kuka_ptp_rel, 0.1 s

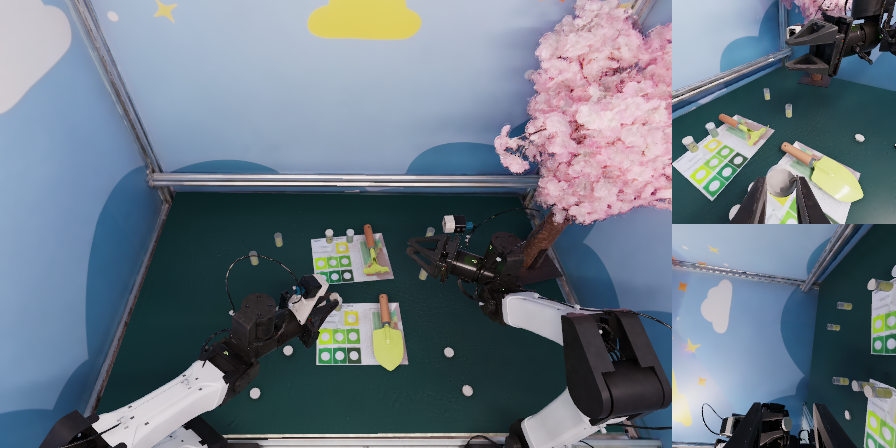R joints 8 92 42 44 -57 77, 375 -114 222, 43 90 -5, 10 -10 -99, 37. L joints -35 60 23 24 16 5, 258 67 196, 61 -76 -22, -78 -62 -3, 22. Camera -129 64 895, 65 -1 -76, 0 -100 1

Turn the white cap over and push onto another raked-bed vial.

R: PTP_REL {A1 2.97, A2 1.49, A3 0.77, A4 -0.90, A5 2.46, A6 2.05}
R: GRIP(37.9)
L: PTP_REL {A1 0.28, A2 7.93, A3 2.24, A4 11.83, A5 -0.78, A6 -1.66}
L: GRIP(8.6)
